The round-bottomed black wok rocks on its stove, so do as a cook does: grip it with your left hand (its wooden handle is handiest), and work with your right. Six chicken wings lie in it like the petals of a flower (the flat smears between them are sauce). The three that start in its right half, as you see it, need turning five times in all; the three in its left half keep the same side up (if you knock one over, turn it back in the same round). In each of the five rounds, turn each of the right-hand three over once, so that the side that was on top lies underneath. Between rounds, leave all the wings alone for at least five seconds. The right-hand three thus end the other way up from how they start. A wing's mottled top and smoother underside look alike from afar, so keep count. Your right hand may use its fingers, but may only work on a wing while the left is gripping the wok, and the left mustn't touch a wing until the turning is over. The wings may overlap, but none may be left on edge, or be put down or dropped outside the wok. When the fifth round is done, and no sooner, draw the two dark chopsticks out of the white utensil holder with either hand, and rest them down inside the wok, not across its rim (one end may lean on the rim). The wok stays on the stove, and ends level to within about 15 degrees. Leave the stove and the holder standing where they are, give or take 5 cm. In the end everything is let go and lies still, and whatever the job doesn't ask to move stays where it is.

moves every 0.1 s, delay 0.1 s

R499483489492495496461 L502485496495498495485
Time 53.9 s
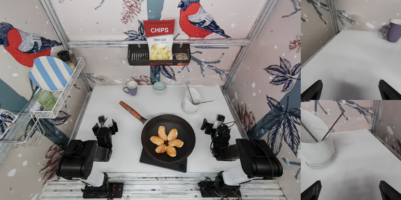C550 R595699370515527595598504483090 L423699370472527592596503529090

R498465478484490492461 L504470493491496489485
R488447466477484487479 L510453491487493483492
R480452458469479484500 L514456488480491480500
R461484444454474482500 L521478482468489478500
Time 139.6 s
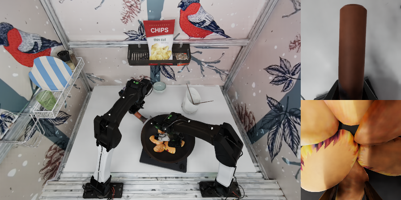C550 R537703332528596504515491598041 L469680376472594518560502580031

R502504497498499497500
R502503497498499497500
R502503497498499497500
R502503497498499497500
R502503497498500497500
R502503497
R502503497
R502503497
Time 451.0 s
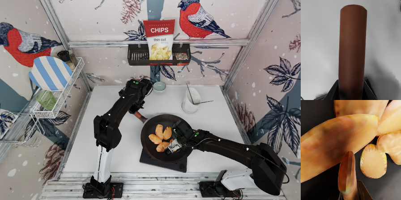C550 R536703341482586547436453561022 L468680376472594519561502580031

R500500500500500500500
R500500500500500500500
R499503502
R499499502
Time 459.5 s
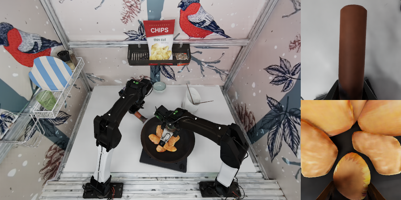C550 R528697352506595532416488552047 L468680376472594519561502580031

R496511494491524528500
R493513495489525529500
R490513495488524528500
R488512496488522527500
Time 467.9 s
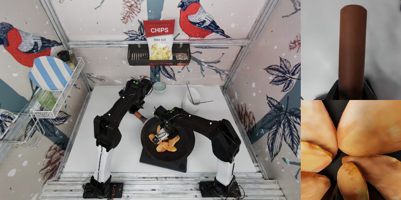C550 R525706348503599511437493577036 L468680376472594519561502580031

R500500500500500500500
R500501500504500503500
R499500502
hold
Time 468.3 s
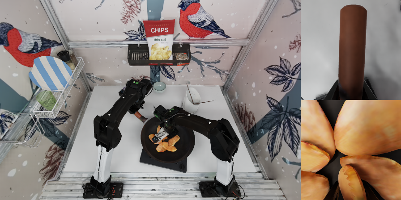C550 R525706349502599511437493578033 L468680376472594519561502580031

R501500499500500499494
R502500498500500499494
R504500496500500499488
R506500493499500499488
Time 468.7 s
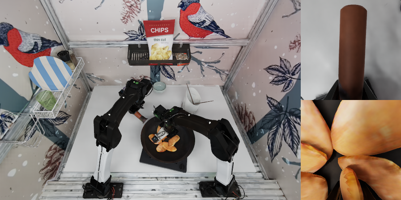C550 R524706349501599512437492578025 L468680376472594519561502580031

R507500491499500498488
R508500490498500498490
R508499491498500497492
R507498491498500497493
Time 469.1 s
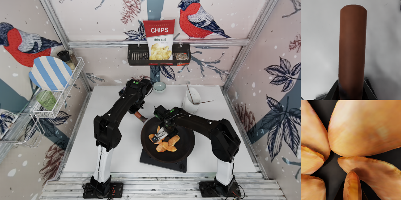C550 R524707349500599513437490577012 L468680376472594519561502580031

R506492489498500497494
R506486487498500497495
R505478485498500497495
R505470483498501497504
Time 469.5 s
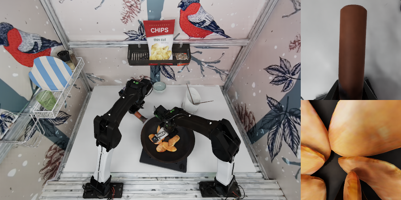C550 R524707349500599513437490577011 L468680376472594519561502580031

R504470484
R500471490
R499474494
R499476496503500502500
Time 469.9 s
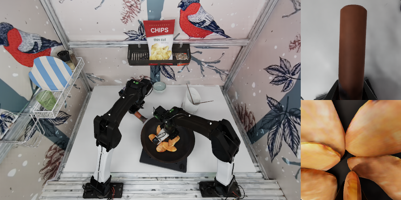C550 R526705346504600509437496578011 L468680376472594519561502580031

R498475497503500503500
R497478498503500503500
R498485499502500502500
R499495499
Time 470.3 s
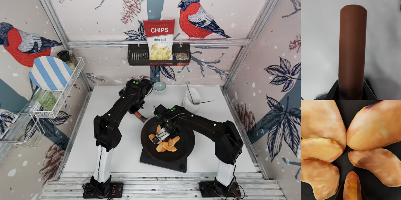C550 R525700345502599511438493578011 L468680376472594519561502580031

R501502499
R500503500
R500503500
R499503501
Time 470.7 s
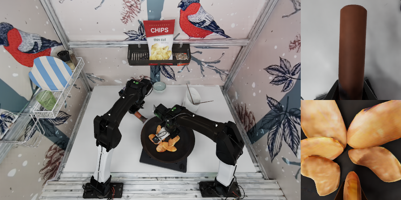C550 R525698345502599511438492578011 L468680376472594519561502580031

R500503501
R500503501
R500503501
R500503501
R500503501
R500503501
R496499504509498508500
R493496506517496516500
R489494512526494525500
R480485522534492533500
R473486530537491536500
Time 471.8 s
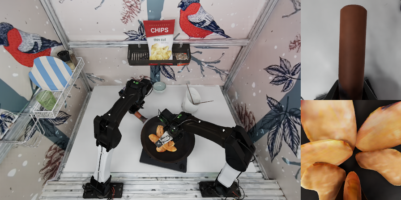C550 R528702343491597522437478574011 L468680376472594519561502580031

R471489533538492536500
R473492534531493529500
R475489534525494523500
R478485531518496517500
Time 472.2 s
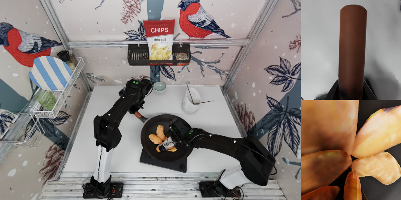C550 R525707346466583545442444559011 L468680376472594519561502580031

R483490525513497512500
R488492515508498508514
R493493509506498506507
R499483493504499504500
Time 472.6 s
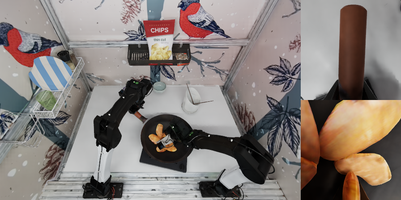C550 R521705352458574553447433551018 L468680376472594519561502580031

R505473479502499503500
R508475477502500503500
R508482480502500503500
R508494485498502500506
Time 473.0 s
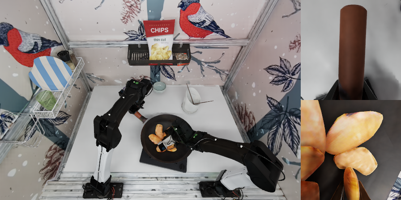C550 R522699348455571554447430548018 L468680376472594519561502580031

R508498487494503497506
R505487490488511503525
R502475494484519510522
R502466494480528517511
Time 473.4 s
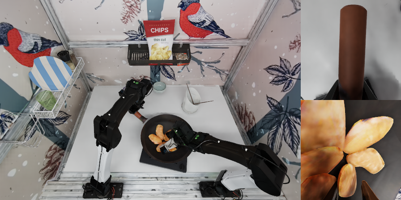C550 R525701343460577549445436555034 L468680376472594519561502580031

R505467488475534519500
R511474480471539519500
R513479474468542519500
R515484469467544519500
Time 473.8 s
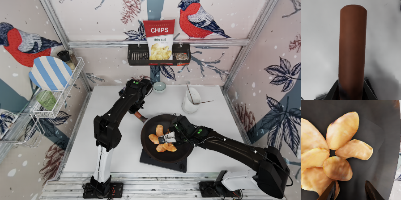C550 R526691341463582545480446582045 L468680376472594519561502580031

R516486466467546518500
R515487467468547517500
R514488468470547516500
R513489471473545514500
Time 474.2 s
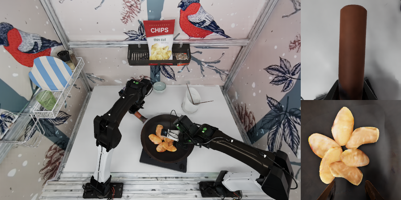C550 R530688332469589534525473593045 L468680376472594519561502580031

R512491472475542512500
R507491481483530509500
R503491489490518507500
R499491495496510506500
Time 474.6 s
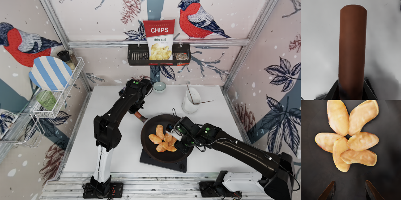C550 R534687325473593525558495581045 L468680376472594519561502580031

R497490498499505505500
R496490499500503505500
R495490500501501505500
R495491500501500505500
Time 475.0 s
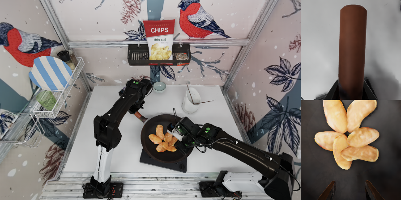C550 R534687324473593524564498577045 L468680376472594519561502580031

R496493500501500503500
R497497501
R498499501
hold
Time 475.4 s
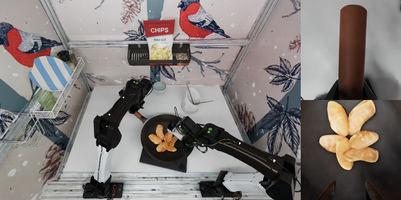C550 R534685324470592525564500577045 L468680376472594519561502580031

hold
hold
hold
hold
hold
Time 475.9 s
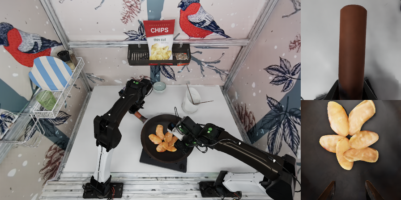C550 R534685324470592525564500577045 L468680376472594519561502580031

hold
hold
hold
hold
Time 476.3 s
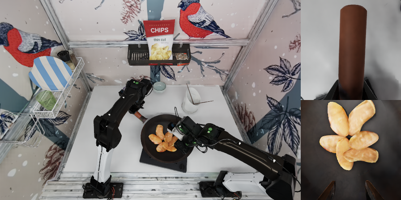C550 R533684324470592525564500577045 L468680376472594519561502580031

hold
hold
hold
hold
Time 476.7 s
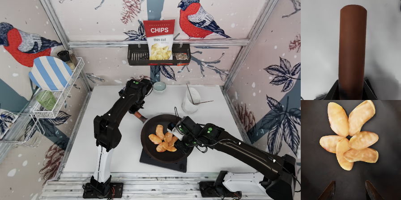C550 R533684324470592525564500577045 L468680376472594519561502580031

hold
hold
hold
hold
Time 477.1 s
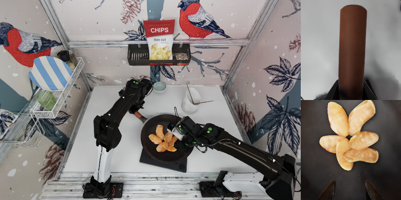C550 R533685324470592525564500577045 L468680376472594519561502580031

hold
hold
hold
hold
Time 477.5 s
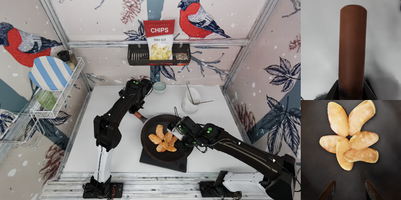C550 R533685324470592525564500577045 L468680376472594519561502579031

hold
hold
hold
hold
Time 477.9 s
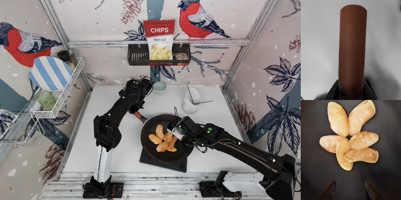C550 R533685324470592525564500577045 L468680376472594519561502579031

hold
hold
hold
hold
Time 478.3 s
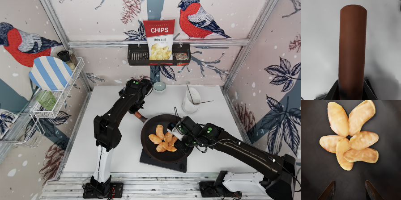C550 R533685324470592525564500577045 L468680376472594519561502579031

hold
hold
hold
hold
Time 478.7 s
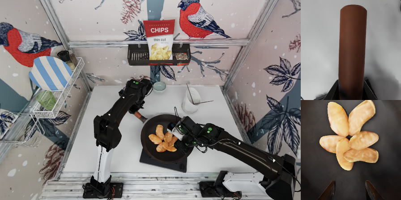C550 R533685324470592525564500577045 L468680376472594519561502579031

hold
hold
hold
hold
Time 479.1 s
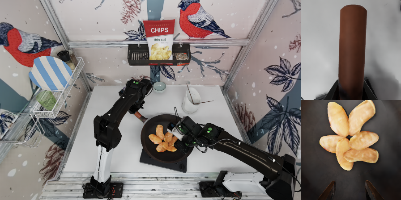C550 R533685324470592525564500577045 L468680376472594519561502579031

hold
hold
hold
hold
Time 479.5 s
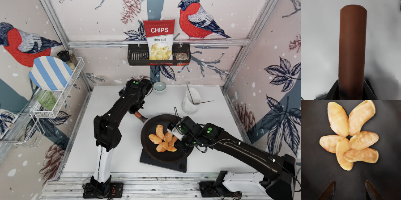C550 R533685324470592525564500577045 L468680376472594519561502579031

hold
hold
hold
hold
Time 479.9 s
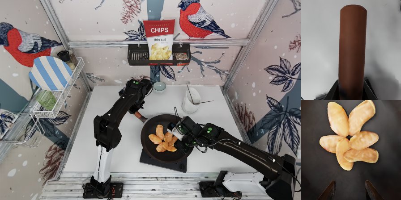C550 R533685324470592525564500577045 L468680376472594519561502579031

hold
hold
hold
hold
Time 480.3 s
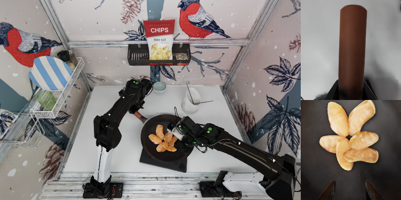C550 R533685324470592525564500577045 L468680376472594519561502579031

hold
hold
hold
R498503506502488495519
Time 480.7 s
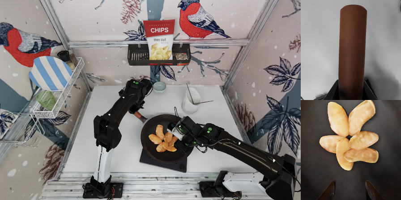C550 R533685324470592525564500577045 L468680376472594519561502579031

R495505512505477490519
R492506518507465485510
R491503522508457483500
R493502524508451481500
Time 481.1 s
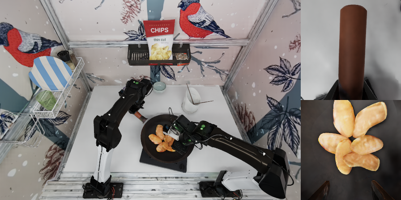C550 R531688326474594522550494587063 L468680376472594519561502579031

R495505524508447480500
R497508523506443479500
R498509522505441478500
R499510522503440479500
